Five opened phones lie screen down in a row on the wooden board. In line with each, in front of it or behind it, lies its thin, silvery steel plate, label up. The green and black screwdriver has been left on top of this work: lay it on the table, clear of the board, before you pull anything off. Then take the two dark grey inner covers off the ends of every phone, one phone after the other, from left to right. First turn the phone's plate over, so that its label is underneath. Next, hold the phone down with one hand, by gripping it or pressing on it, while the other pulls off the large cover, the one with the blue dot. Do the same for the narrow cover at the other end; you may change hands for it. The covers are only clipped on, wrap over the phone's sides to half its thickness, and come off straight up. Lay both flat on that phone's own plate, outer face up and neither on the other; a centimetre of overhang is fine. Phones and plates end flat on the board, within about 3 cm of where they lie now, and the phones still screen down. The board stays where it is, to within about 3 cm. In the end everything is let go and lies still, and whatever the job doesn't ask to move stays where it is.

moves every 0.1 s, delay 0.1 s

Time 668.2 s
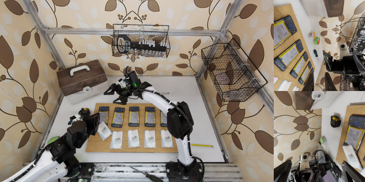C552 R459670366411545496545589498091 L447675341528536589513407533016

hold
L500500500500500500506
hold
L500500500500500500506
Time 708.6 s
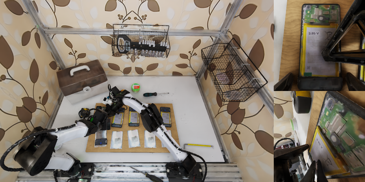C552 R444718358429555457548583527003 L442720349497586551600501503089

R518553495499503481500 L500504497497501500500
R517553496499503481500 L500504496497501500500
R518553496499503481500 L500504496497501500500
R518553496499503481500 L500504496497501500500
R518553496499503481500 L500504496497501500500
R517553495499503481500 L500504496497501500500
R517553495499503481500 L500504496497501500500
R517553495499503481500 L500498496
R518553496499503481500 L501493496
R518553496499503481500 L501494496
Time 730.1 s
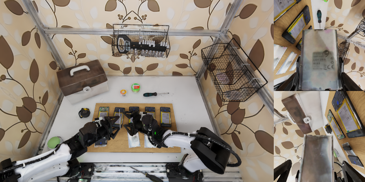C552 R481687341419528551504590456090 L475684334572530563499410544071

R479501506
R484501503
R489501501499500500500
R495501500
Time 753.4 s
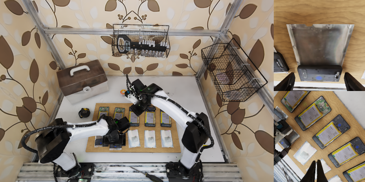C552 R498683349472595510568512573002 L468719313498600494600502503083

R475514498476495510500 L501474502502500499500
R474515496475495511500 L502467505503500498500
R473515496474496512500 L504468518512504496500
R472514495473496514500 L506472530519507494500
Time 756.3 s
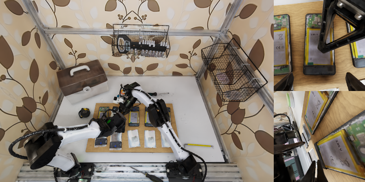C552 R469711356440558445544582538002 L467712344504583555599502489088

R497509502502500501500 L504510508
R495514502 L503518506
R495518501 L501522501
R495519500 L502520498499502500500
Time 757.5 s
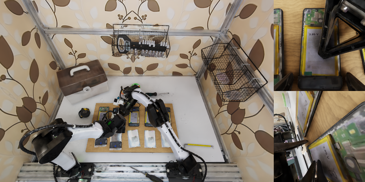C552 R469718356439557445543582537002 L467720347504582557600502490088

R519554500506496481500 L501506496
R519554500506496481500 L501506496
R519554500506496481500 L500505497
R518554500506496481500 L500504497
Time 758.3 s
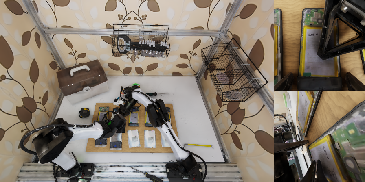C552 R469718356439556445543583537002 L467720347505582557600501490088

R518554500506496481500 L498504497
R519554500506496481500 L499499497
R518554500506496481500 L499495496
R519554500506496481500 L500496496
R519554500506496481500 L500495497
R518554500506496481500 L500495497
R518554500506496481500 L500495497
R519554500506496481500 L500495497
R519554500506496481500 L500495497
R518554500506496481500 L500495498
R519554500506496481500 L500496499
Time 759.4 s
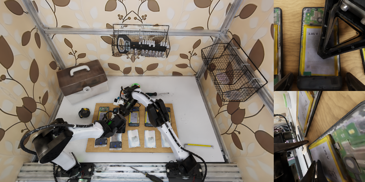C552 R469718356439556445543583537002 L467720347504583556600502490088

R518554500506496481500 L501496501
R518554500506496481500 L502496502
R519554500506496481500 L503496503
R519554500506496481500 L503497503
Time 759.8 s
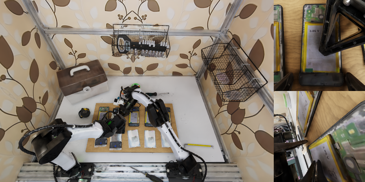C552 R469718356439556445543583537002 L466720346503584555599503490088

R518553500506496481500 L503497503
R518554500506496481500 L503497503
R519554500506496481500 L503497503
R519554500506496481500 L503497503
R518554500506496481500 L503497503
R518554500506496481500 L502497503
R519554500506496481500 L502497503
R519553500506496481500 L502497503
R519554500506496481500 L502497503
R518554500506496481500 L502497503
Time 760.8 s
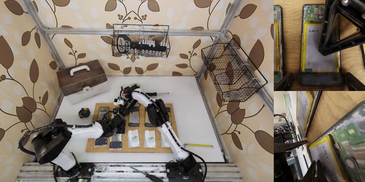C552 R469718356439556445543583537002 L466720346504584555599503490088

R519554500506496481500 L501498502
R519554500506496481500 L500498502
R518554500506496481500
R519554500506496481500
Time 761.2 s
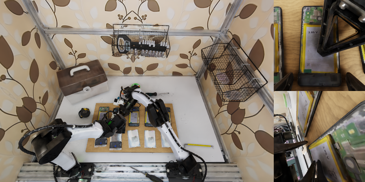C552 R469718356439556445543583537002 L467719346504583555599502490088

R518554500506496481500 L500500501500500500460
R518554500506496481500 L500500500500500500460
R519554500506496481500 L500500500500500500460
R518554500506496481500 L500500500500500500460
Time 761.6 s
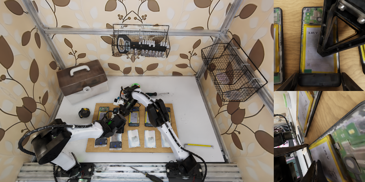C552 R469718356439556445543583537002 L467719346504583556599502489072

R519554500506496481500 L500500500500500500460
R519554500506496481500 L500500500503500499490
R518554500506496481500 L500499500506500499490
R518554500506496481500 L499498501509499499490
R518554500506496481500 L499498501511499498490
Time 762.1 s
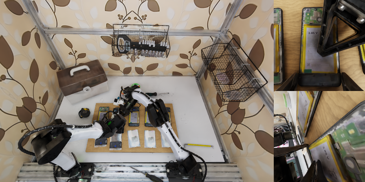C552 R469718356439556445543583537002 L467719346505582557599502489072

R519554500506496481500 L499497501512499498490
R518554500506496481500 L500496501512499498490
R518554500506496481500 L500494501509499499490
R519554500506496481500 L499493501506499499490
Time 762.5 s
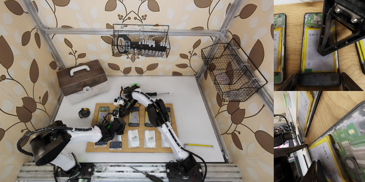C552 R469718356439556445543583537002 L467718346505576565599502490072

R519554500506496481500 L499490501503500499490
R518554500506496481500 L499488501503500499490
R519554500506496481500 L498491500
R518554500506496481500 L497494499
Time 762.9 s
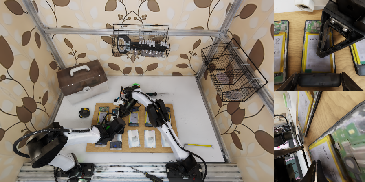C552 R469718356439556445543583537002 L468715347507573568599500490072

R518554500506496481500 L496498498
R519554500506496481500 L496500498
R518553500506496481500 L495503498499499503490
R518554500506496481500 L495503498499499503490
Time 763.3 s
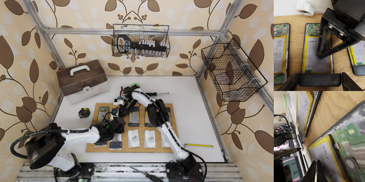C552 R469718356439556445543583537002 L468713347507572568599500490072

R519554500506496481500 L496503498
R519553500506496481500 L496503498
R518553500506496481500 L497503498
R518554500506496481500 L498502498
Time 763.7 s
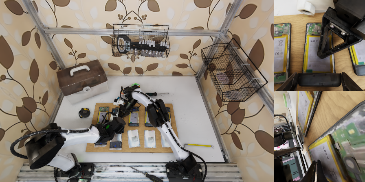C552 R469718356439556445543583537002 L467713347506573568599501490072

R519554500506496481500 L499502499
R519554500506496481500
R518553500506496481500
R518554500506496481500
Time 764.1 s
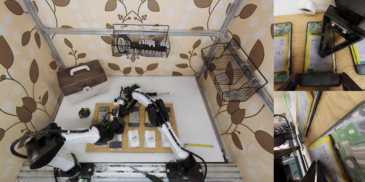C552 R469718356439556445543583537002 L467713346505573568599502490072

R512538500505497486500 L500495500
R506522500503498491500 L501488500500500499490
R501510500502499496500 L496485495499497500490
R496497500501500500500 L490484489497495502490
R499491498 L490490474494492502490
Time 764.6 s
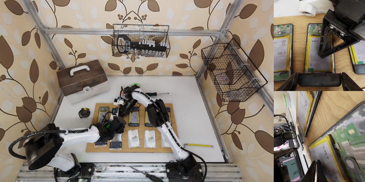C552 R469718356439556445543583536002 L467711346504573568600502491072

R503485497501500498500 L490498462490489502490
R506480497502500497514 L492515453487489501490
R510475497504500496514 L491528451485488501490
R510468502511501493540 L493531467490491500490
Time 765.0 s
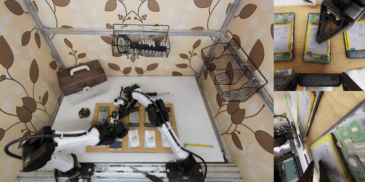C552 R469717355439556444543583535012 L468709336501578562600501496072

R508462506518502490538 L497531482494494500490
R505453506521502491540 L495524491496496500490
R504452504521503493540 L493517494497498501490
R501465501515502495529 L493511496
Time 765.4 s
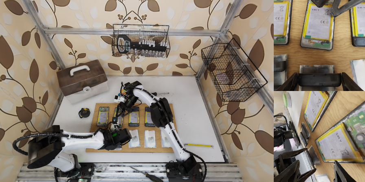C552 R472707356442565451548576544070 L469716330498581558600502502072

R499479501511502496511 L494509496
R499491503507502497500 L493509496
R500496503505502497500 L493509496
R500493503505501498500 L493509496
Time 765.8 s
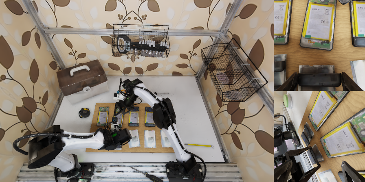C552 R472701355443570456550571549089 L469716330498581558600501502072

R499492503505501499500 L493509496
R499491502505501500500 L494508496
R498491501504500501500 L497506497
R499492501 L499503498
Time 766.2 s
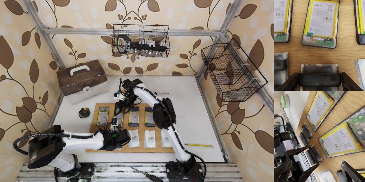C552 R472701356444572459552569550089 L467718329497582557600502502072

R499496501 L500502499
hold
hold
hold
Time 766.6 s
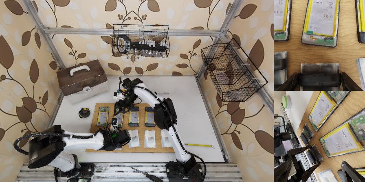C552 R472700356444572460552569551089 L467718329497582557600502502072

R503499502497506497500 L500500500500500500514
R506498503495512494500 L500500500500500500512
R516501501488526486500 L500499500500500500510
R524504498481538479500
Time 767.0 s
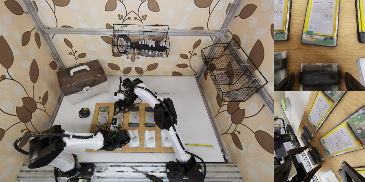C552 R473700356444573461557568546089 L467718329497582557600502502083

R532508492481546474500 L501491500
R536511491484550472500 L501484501501500499500
R538512486494548471500 L499478499500499498500
R536510486505545471500 L499472499499498496500
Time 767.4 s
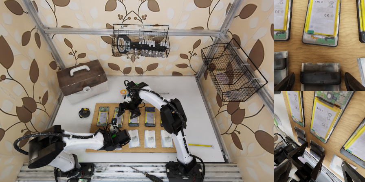C552 R483701349450581469584554507089 L467718328496583556600503502083

R531506482519539473500 L503470502498489479500
R526502477530532475500 L506473505496479463500
R519500483533523480500 L503478508496476456500
R514500494532518485500 L502483507496477456500
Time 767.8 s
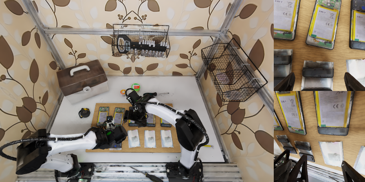C552 R493701336468595496594531486089 L466710329507583556598483514083

R511502503530514488500 L505484507496480458505
R513505501529512488500 L508481509497481458505
R511510489535505484500 L511475511498480450505
R507514478542498481500 L512471512498480443500
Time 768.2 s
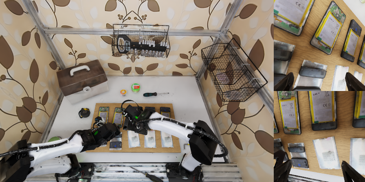C552 R495701330480595525596524487089 L463708331525578557578449536087

R506521473542492479500 L512470510499484443500
R506523476540490480500 L515468508500488446500
R506516487530492486500 L513475506501493462500
R505512493521495490500 L509482505502496475500
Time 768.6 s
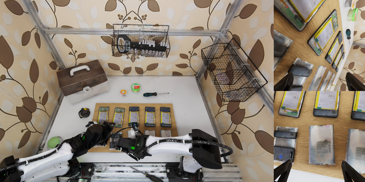C552 R495708314489584553599507511089 L462706332547563562537422550088

R506506502513499494500 L508483506503498485500
R505504506509502496500 L507485505503499490500
R507506508506503496500 L506484505504500493500
R507507507505502496500 L505485505504500494500
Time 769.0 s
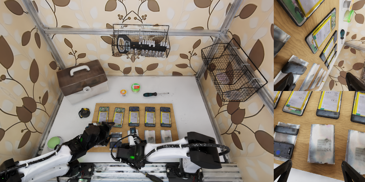C552 R495708312489578561599502515089 L463706332552557563526419552088

R507507506505502496500 L505486504504500495500
R507507506505502496500 L505486504504500495500
R506507505504502496500 L504488504503500496500
R504504503502501497500 L503492503503501497500
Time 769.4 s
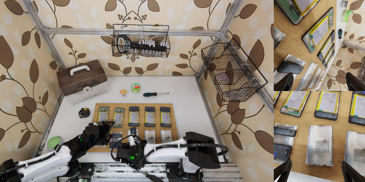C552 R496709313491577564599500514089 L464704333553555565523417551088

R502501502 L502495502
L501497501
hold
hold
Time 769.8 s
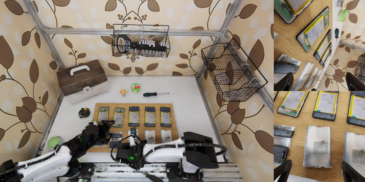C552 R497710314493576565599498514089 L464702334555552566521415549088

hold
hold
R498502501500500501500
R496505503500501502500
R495510504
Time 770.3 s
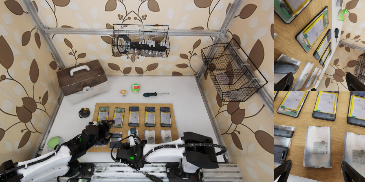C552 R497710314492576565599498514089 L464702334555552566521415549088

R495514504500501502500
R498518504
R498519503
R498517502
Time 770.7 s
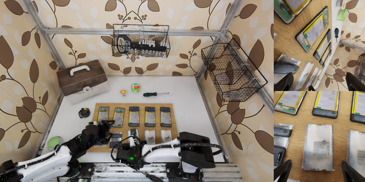C552 R496715315492576565599499513089 L464702334555552566521415549088

R497514502500501501500
R498511502
R498509502
R500509502500501500500
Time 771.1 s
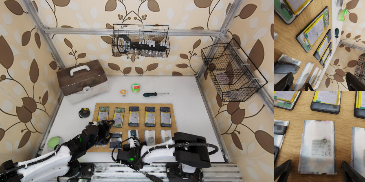C552 R496719315493576565599499513089 L464702334555552566522415549088

R501509502
R501508501
R503507500
R503507499
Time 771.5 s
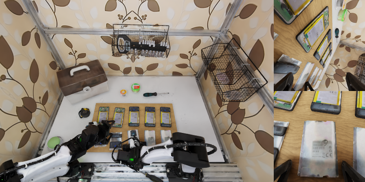C552 R496720315492574566599500512089 L464702334555552566522415549088

R503507499497500498500
R502507499497500498500
R503507499497500498500
R502507498497500498495
R502507498497500498495
R502507498497500498491
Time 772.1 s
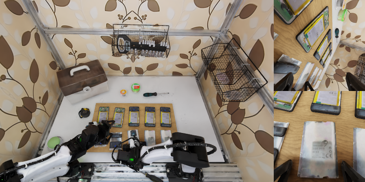C552 R496720316492574567599500512087 L464702334555552566522415549088

R501507497496500499491
R501507497496500499491
R501507496496499499491
R502506496496499499491
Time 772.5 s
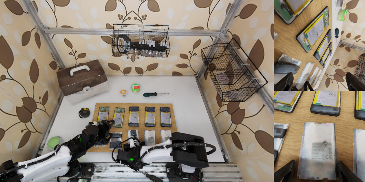C552 R496720316492573568599500512074 L464702334555552566522415549088

R502506496496499499491
R502506496496499499491
R502506496496499499495
R502506496496499499495
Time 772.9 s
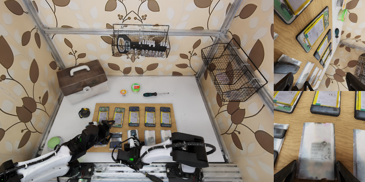C552 R496720316492573568599500512070 L464702334555552566522415549088

R502506496496499499495
R502506496496499499506
R501506496496499499500
R502506496496499499500
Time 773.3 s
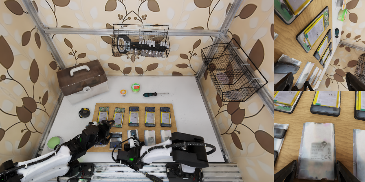C552 R496720316492573568599500512071 L464702334555552566522415549088

R502506496496499499500
R502506496496499499500
R502506496496499499500
R501506496496499499500
R496493503502501502500 L503497501500500499500
R491480510508502505500 L506494502501500498500
R490473510508502506500 L511489503501501495500
R489466510508502506500 L516482503503502492500
R490459508507502507500 L521476504504502490500
R492453507506502507500 L525470505505503488500
R488454508501506521500 L527467506506503487500
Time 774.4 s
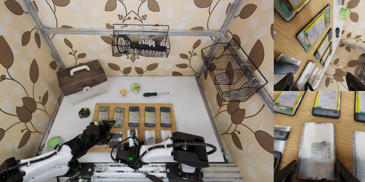C552 R495717317492573568599500511071 L466703333556552565521416550088

R483458509497511533500 L528462507507503485500
R479454512491517552500 L529462506506504485500
R475450514486520565500 L530462505506504485500
R475443516484519574500 L530462505506504485500
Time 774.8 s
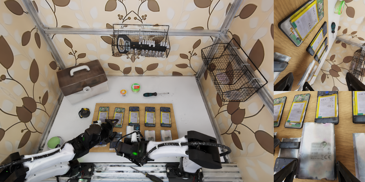C552 R493708319480574564596528498071 L472698334562546564516413547088

R473435518484518579500 L530462504506504485500
R476431516485513578500 L528462504505503485500
R478426515486508577500 L527462504505503485500
R485429513490504569500 L524465503505503486500
